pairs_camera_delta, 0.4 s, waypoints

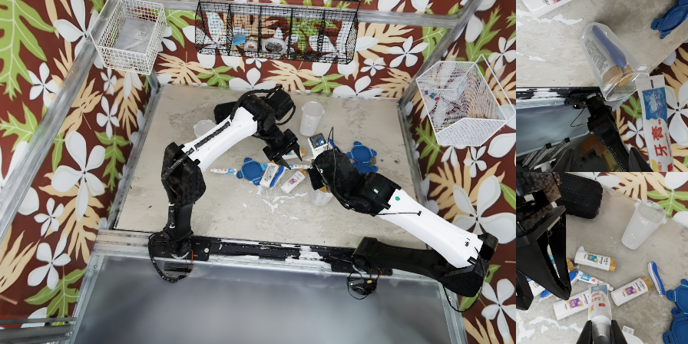R 172 -31 797, -19 -41 89, 92 -40 1, 15. L 112 -32 836, 58 60 54, 77 -62 -14, 40. Camera 944, 2 -47 -88

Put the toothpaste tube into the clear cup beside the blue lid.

R: position x=+67 y=+1 z=-1 rotation rx=-31.6 ry=+5.9 rz=+20.1 grip=-3 | L: position x=-6 y=+1 z=-5 rotation rx=-0.9 ry=-0.2 rz=+0.5 grip=+1
